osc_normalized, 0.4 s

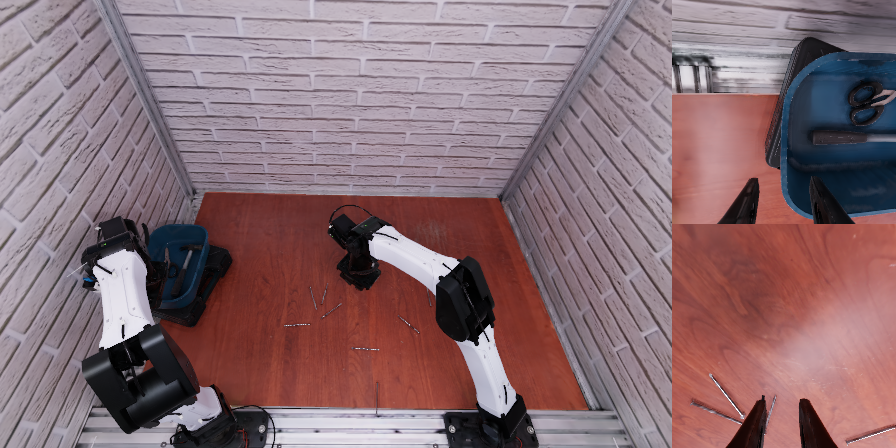R 343 -5 64, 2 4 -100, -60 -80 -4, 22. L 249 483 166, 13 21 -97, 99 2 13, 36. Camera -106 74 887, 63 -2 -78, 0 -100 3

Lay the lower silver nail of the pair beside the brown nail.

[-0.189, 0.284, -0.022, -0.005, -0.005, -0.171, 0.51, 0.000, 0.000, 0.000, 0.000, 0.000, 0.000, 0.19]
